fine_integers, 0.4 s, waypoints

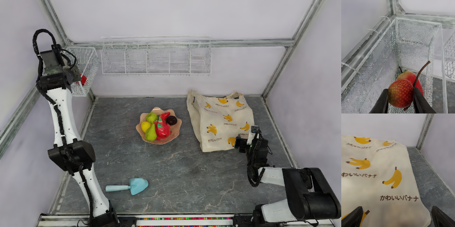R 371 -341 97, 91 -24 -35, -21 -97 12, 96. L 540 501 387, 83 32 -47, 33 -94 -5, 33. Camera -112 57 891, 63 0 -78, -1 -100 -1
37086,-34127,9688,24111,-1625,16468,9640,54015,50118,38677,-24870,-3821,-14850,3278

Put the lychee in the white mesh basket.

37090,-34130,9703,24107,-1631,16474,9640,54026,49891,39449,-24771,-3717,-15189,30
